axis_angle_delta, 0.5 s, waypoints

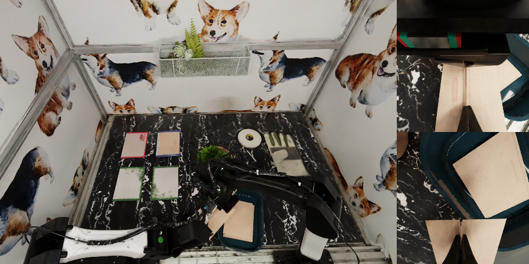R 173 -18 114, 0 -1 -100, -71 -70 1, 2. L 119 36 118, 55 -53 -64, -70 -71 0, 1. Camera -121 66 894, 64 -1 -77, -2 -100 -1

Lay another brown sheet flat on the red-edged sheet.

right position: -0.1 0.1 0.0; rotation: 0.83 0.54 -0.10 0.6; gripper: 0.0
left position: -0.1 0.0 -0.9; rotation: 0.53 0.29 -0.80 1.5; gripper: 0.0
